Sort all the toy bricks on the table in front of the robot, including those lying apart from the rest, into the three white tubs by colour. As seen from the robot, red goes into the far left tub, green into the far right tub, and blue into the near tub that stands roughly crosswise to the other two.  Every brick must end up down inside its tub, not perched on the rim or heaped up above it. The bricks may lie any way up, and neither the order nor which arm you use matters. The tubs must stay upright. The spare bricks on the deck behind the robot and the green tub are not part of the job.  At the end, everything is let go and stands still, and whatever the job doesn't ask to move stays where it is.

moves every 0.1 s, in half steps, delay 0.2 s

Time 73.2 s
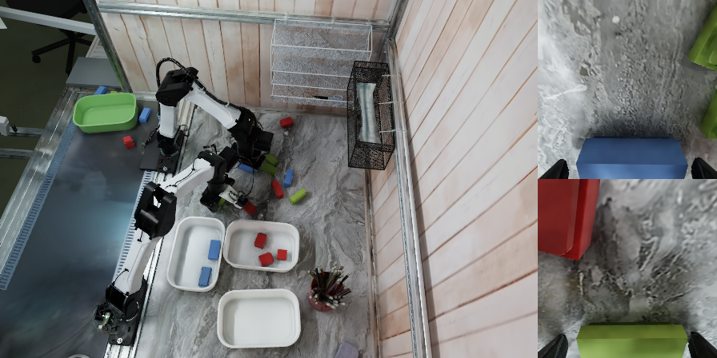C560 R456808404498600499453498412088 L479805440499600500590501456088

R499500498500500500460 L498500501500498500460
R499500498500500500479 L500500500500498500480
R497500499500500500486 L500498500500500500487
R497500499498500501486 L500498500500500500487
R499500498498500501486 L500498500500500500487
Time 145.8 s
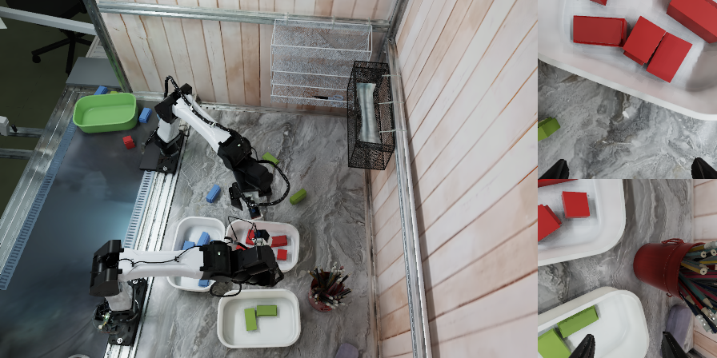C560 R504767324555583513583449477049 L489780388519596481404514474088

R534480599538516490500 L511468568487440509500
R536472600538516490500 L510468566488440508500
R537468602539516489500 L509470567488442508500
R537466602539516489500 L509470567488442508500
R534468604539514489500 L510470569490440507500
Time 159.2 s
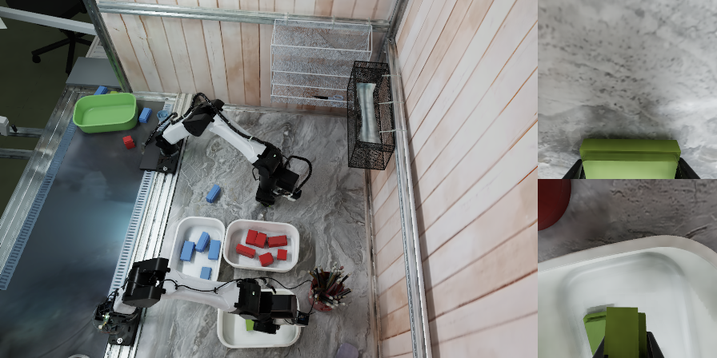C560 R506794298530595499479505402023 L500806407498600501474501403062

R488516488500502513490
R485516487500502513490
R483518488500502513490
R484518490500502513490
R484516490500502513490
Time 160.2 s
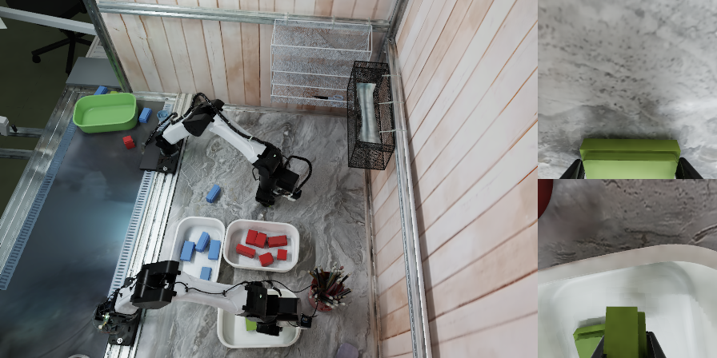C560 R507800297526597499479505402029 L500806407498600501474501403071

R482504491500502509500
R488504493499502507500
R489504496
R494504501
R496504500
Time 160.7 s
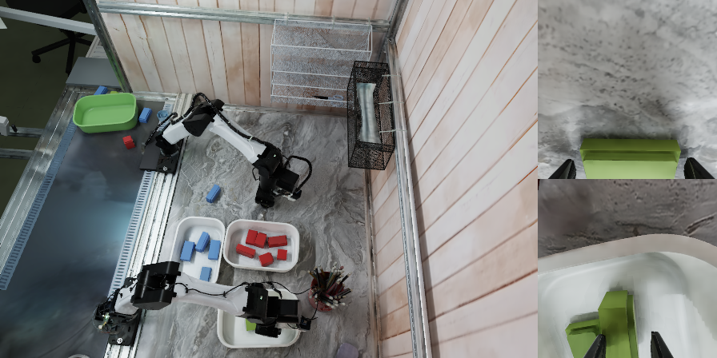C560 R506800296523597498477503403033 L500806407498600501474501403078

R496504502
R496504502
R496504502
R497504499
R497502499
R497504499
R498504501
R498504501
R498502501
R497464499500500491500 L496466500494500492500
R499426498498500483500 L491430500490500485500
R498398501499492476500 L481422503489510483500
R504372503498482470500 L479416499491522482500
R510376502497480468500 L479438499493526486500
R511382508498474470523 L472460498497536490500
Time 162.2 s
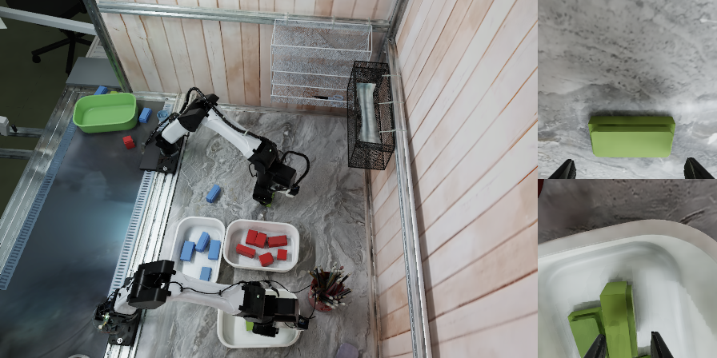C560 R504794296525597497478503402033 L498800408503600499473500404078

R509386513499470471523 L465472502501540493500
R511392517499470471512 L470472502501538493500
R512380530499468467500 L467464501499544489500
R514372542500468464500 L463462503499550489500
R514392538500474469500 L468470503498540492500
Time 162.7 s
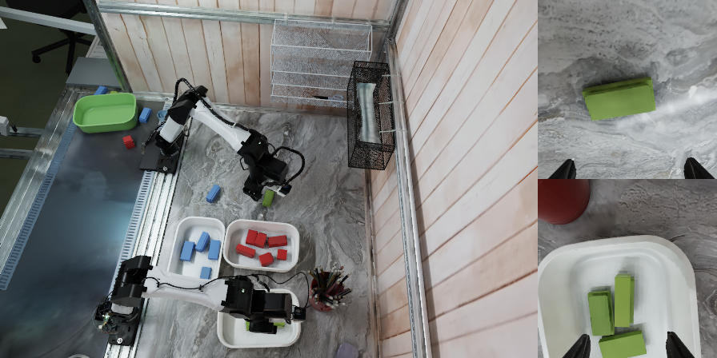C560 R504780296535594499491503400055 L493794408506600497455500411078

R514412560503472474500 L467472501500544491500
R511434581505468479500 L462476503500548491500
R509446600506464481500 L449478505503554492500
R508446606508464480500 L448474503502558490500
R507446604508466480500 L450476503500560491500
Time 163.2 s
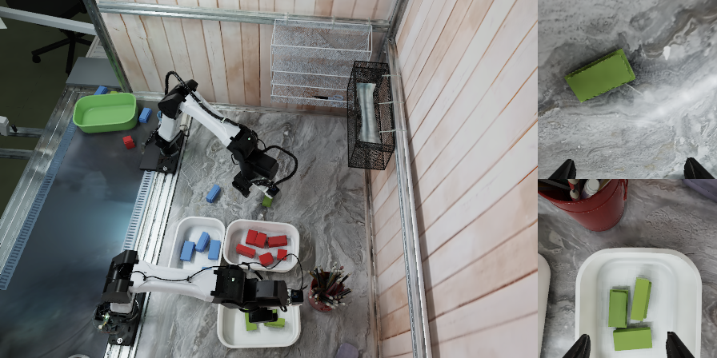C560 R504771304541591505505503400055 L485791408507600496433502426078

R506446602508466480500 L451480504502560490500
R506446602509466478500 L449484505503560492471
R507446604509466478500 L448486503503560492471
R507446604511466477500 L448488503503562492484
R509446605511466477500 L447490506504562494500
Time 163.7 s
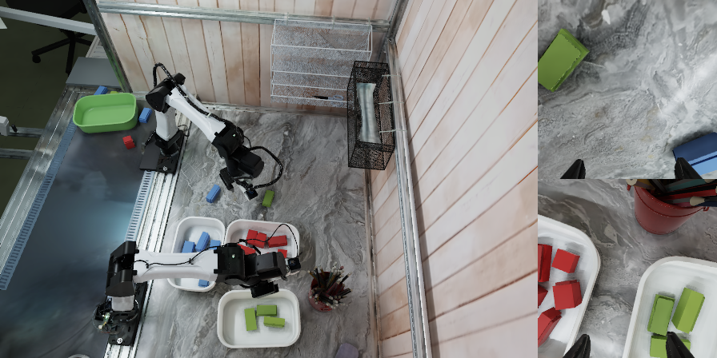C560 R503771323539591514524505403055 L475788409507600495412504453057

R512446606513466476500 L447492506504560494500
R515446606513466476500 L447494506504560494500
R518448609514466475500 L445498510504560496500
R520456608513466476500 L445500510504560496500
R518464609513466478500 L446504509505560497500
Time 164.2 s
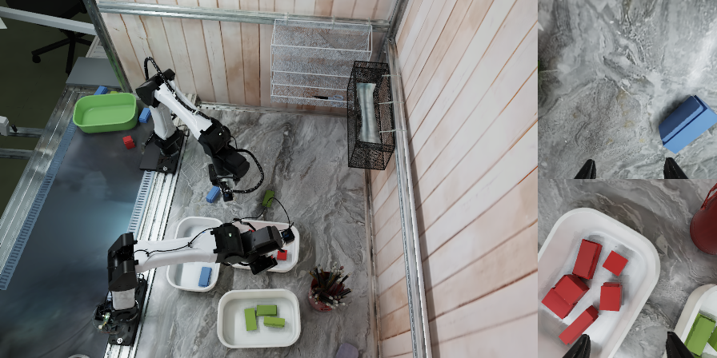C560 R501769340538589524542506409055 L464787409506600495401506487049

R517466610513466478500 L445506510505560497500
R517462612513466478500 L449514510506558499500
R517458612515466477500 L451522513507558501500
R517456615515466477500 L465530511508552503500
R514458614515468477500 L477534507507546505500
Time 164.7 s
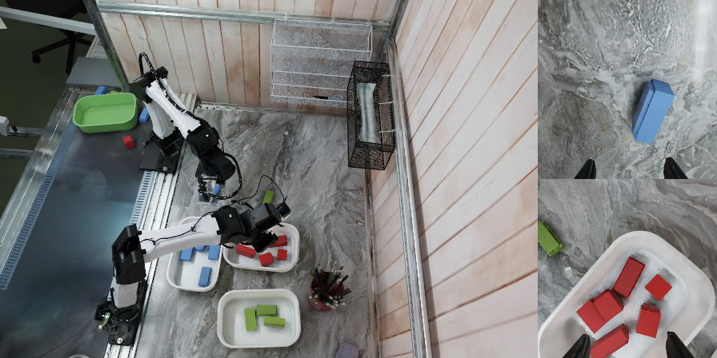C560 R500769358536587532558506419055 L453788410504600496403505523049

R514460614515468477500 L488532504506532504500
R511460613517466476500 L493536504506520504500
R511460613517466476500 L492532506504512504500
R511458613517466476500 L492526506504508504500
R510464615515466477500 L494518505504506503500
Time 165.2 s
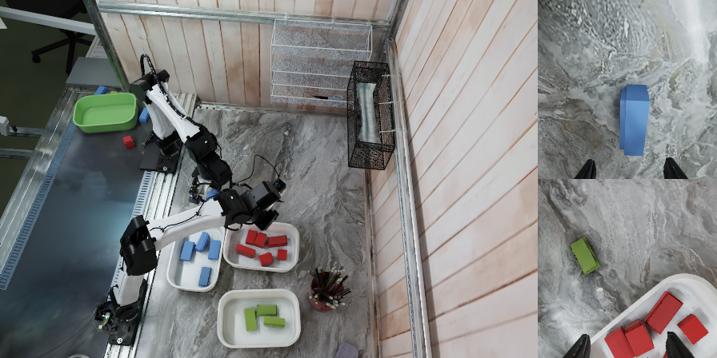C560 R500770377534585541571505430055 L450793411501600500410501543049

R509474614514466479500 L495514507
R507494604512466483500 L493512508
R506510593509466487500 L493510508
R505526578505466488500 L493510508
R505534569504466489500 L493510508
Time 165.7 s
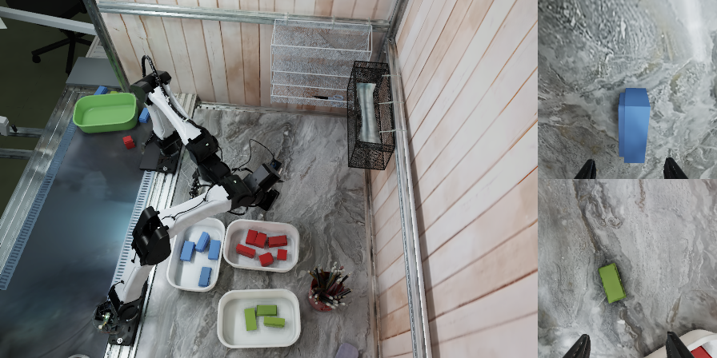C560 R500773394530583547582502443055 L450795410500600500410500544049

R501542555503464492500 L493510508
R501538547505464491500 L496506504
R500530540505466493500 L499504503
R503506537509474491500 L500500500
R503496534509476491500
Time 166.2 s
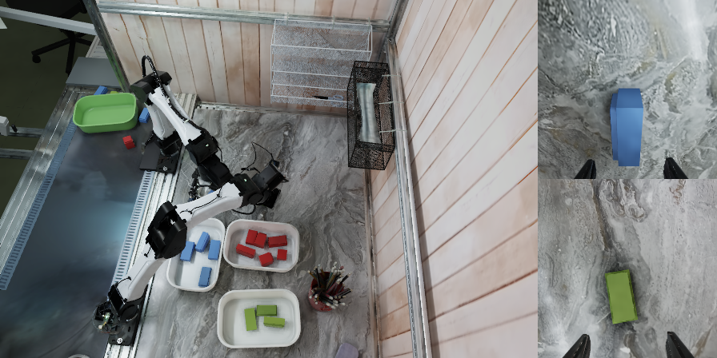C560 R500789401520587546591501458055 L449796411499600501411499545049

R502492530510478493500
R502492530510480493500
R500496527509482496500
R498496523509484496500
R501492524510486497500
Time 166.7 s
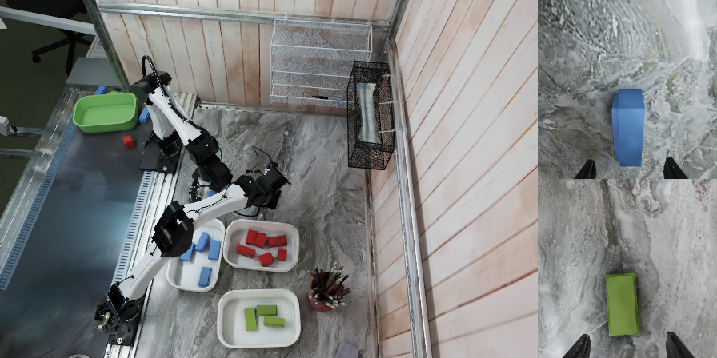C560 R500795402516587546594500466055 L450796411499600501411499545049

R501486524512488496500
R503486523510490497500
R502488521510492497500
R502488521510492497500
R501484520510492497500
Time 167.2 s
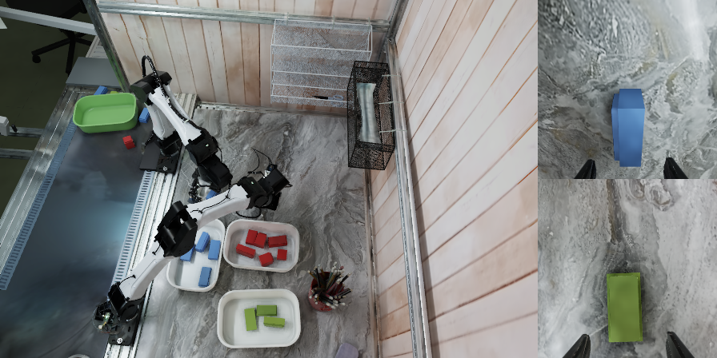C560 R500798403514588545595501469055 L450796411499600501411499545049

R502480521510492497500
R502476521512492496500
R502474521511492495500
R502474521511492495500
R503476519511494495500
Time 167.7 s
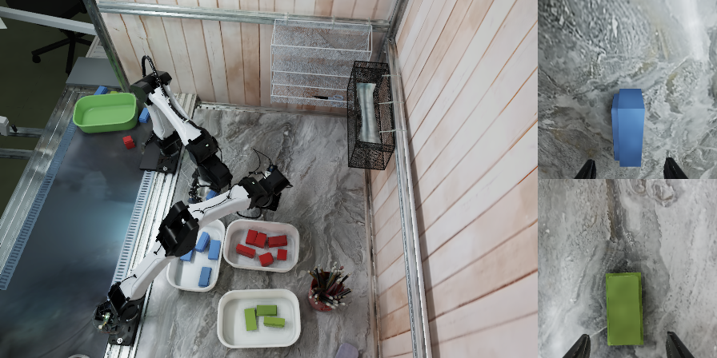C560 R500800403512589545595502470055 L450796411499600501411499546049

R504478518509496496500
R504480513506498495500
R504482509504498496500
R503488505
R502490504
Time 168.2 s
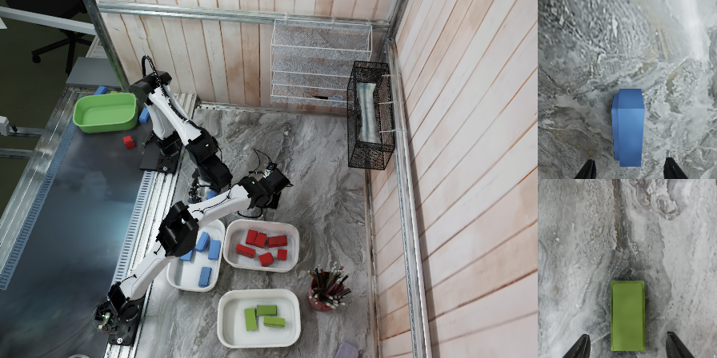C560 R500798405512587548596502472055 L450796411499600501411499546049

R501492502
R501494502
R500494500
R500496500
R502496499
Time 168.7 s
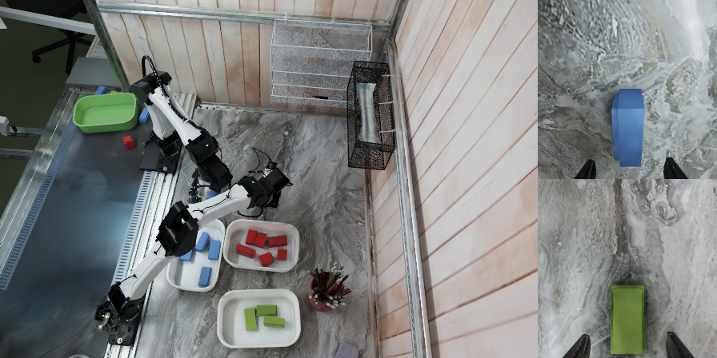C560 R500797405512586549596502473055 L450796411499600501411499546049

R502496499
R502496499
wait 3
R501514502 L502514499
R502528504 L502524499
R502538508 L503532501
R501546506 L506528499
R497556504 L507522496
R495564498496500506500 L507518496
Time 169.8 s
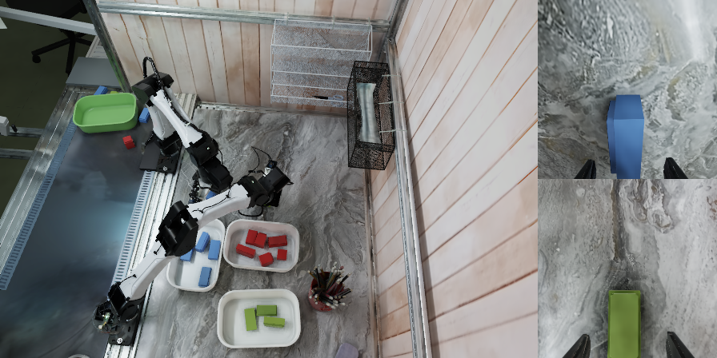C560 R501796407514585551596500473055 L449799412499600502411498546049

R493572495495500507500 L505518497
R490574494493500508500 L504516500
R491574495493500508500 L504518500
R491576495493500508500 L504518500
R490574494494500510500 L504514500
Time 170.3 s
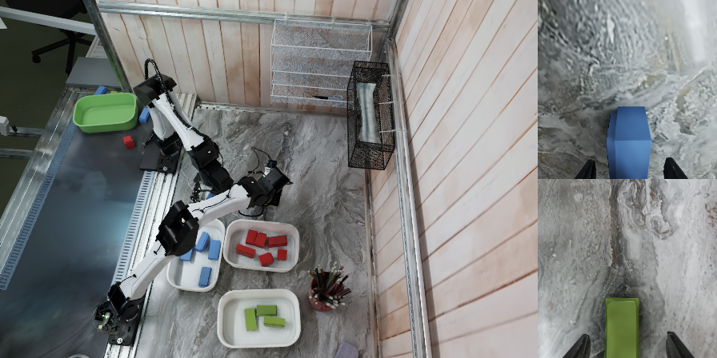C560 R502798408516584552596498473055 L450803411499600501411499546049

R489570492494502510500 L504506500
R489564492494502510500 L504502500
R489560492494502510500
R489556492493500508500
R489558492493500508500
